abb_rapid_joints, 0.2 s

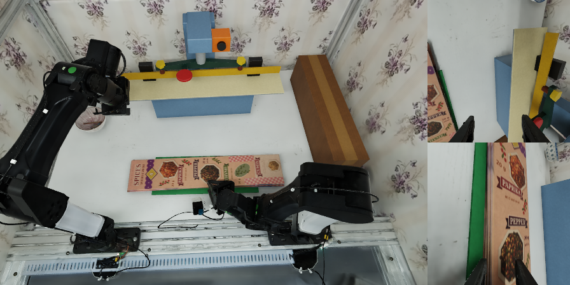R joints 74 89 13 38 30 -46, 158 -27 42, 66 54 -51, 61 0 79, 29. L joints -17 88 95 -68 -7 -105, 348 220 276, 50 -1 -87, 87 0 50, 48. Camera -145 -25 840, 52 -2 -86, -4 -100 0
T_ROB_R: MoveAbsJ [74.2,89.1,13.4,38.3,29.7,-45.6], vmax, fine, tool0;
T_ROB_R: g_MoveTo 29.0;
T_ROB_L: MoveAbsJ [-17.1,87.7,94.5,-68.2,-7.2,-104.9], vmax, fine, tool0;
T_ROB_L: g_MoveTo 48.2;

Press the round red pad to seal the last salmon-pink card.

T_ROB_R: MoveAbsJ [80.1,84.9,14.3,27.6,35.4,-40.8], vmax, fine, tool0;
T_ROB_R: g_MoveTo 29.5;
T_ROB_L: g_MoveTo 48.5;
